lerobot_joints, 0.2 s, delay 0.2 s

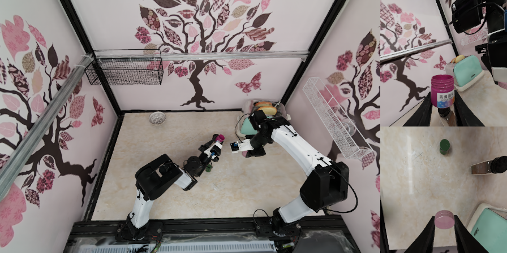R joints 14 91 80 -72 -10 -83, 293 -201 171, 8 20 -98, 99 13 11, 34. L joints -49 116 44 86 -11 24, 340 -63 214, 74 -63 24, -52 -77 -37, 32. Camera -125 74 890, 64 -1 -77, -2 -100 -1
{"right_j1.pos": 14.2, "right_j2.pos": 90.6, "right_j3.pos": 80.4, "right_j4.pos": -71.9, "right_j5.pos": -9.8, "right_j6.pos": -83.3, "right_grip.pos": 38, "left_j1.pos": -49.1, "left_j2.pos": 115.9, "left_j3.pos": 44.1, "left_j4.pos": 86.1, "left_j5.pos": -10.5, "left_j6.pos": 24.4, "left_grip.pos": 36}

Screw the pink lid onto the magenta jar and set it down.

{"right_j1.pos": 15.2, "right_j2.pos": 89.3, "right_j3.pos": 92.4, "right_j4.pos": -81.3, "right_j5.pos": -15.1, "right_j6.pos": -92.5, "right_grip.pos": 22, "left_j1.pos": -49.1, "left_j2.pos": 115.9, "left_j3.pos": 44.1, "left_j4.pos": 86.1, "left_j5.pos": -10.5, "left_j6.pos": 24.4, "left_grip.pos": 23}
